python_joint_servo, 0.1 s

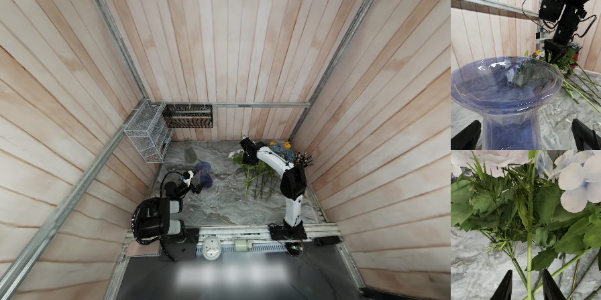R joints 29 116 103 -63 12 39, 410 -125 130, 29 -7 -95, -22 -98 0, 30. L joints 9 82 9 73 60 -1, 287 200 165, 62 -79 -1, -79 -62 4, 94. Camera -110 63 897, 64 -2 -77, -3 -100 1
right.servo_j([0.500, 2.031, 1.800, -1.096, 0.213, 0.681])
right.gripper.move(0.030)
left.servo_j([0.149, 1.428, 0.150, 1.269, 1.048, -0.024])
left.gripper.move(0.094)

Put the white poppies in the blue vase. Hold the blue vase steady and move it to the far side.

right.servo_j([0.481, 2.048, 1.750, -0.996, 0.231, 0.657])
left.servo_j([0.109, 1.472, 0.188, 1.294, 0.951, -0.016])
